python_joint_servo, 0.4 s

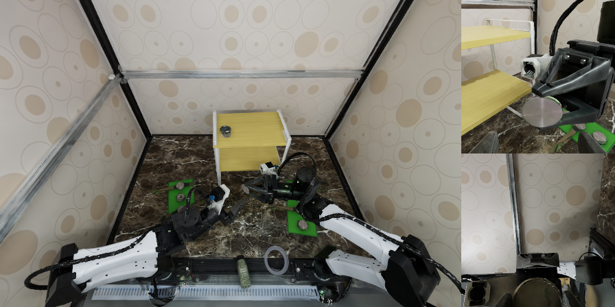R joints 35 65 36 27 -51 89, 207 -13 296, 10 100 -2, -3 -2 -100, 39. L joints -66 45 27 17 -17 0, 178 31 296, 65 -76 -2, -76 -65 0, 63. Camera -119 53 876, 64 0 -77, 0 -100 1
right.servo_j([0.603, 1.127, 0.626, 0.478, -0.882, 1.556])
right.gripper.move(0.039)
left.servo_j([-1.156, 0.781, 0.468, 0.304, -0.293, 0.008])
left.gripper.move(0.063)

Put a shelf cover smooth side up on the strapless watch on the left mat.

right.gripper.move(0.035)
left.servo_j([-1.146, 0.861, 0.504, 0.345, -0.282, 0.006])
left.gripper.move(0.062)
